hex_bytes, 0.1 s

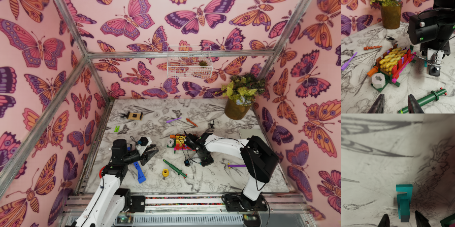R 193 853 334, 26 96 6, -28 1 96, 29. L -92 705 340, 83 28 47, 50 -2 -87, 32. Camera 885, -1 78 63, 100 2 0

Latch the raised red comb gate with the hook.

802801822800800800AFF800800800800800800AC8
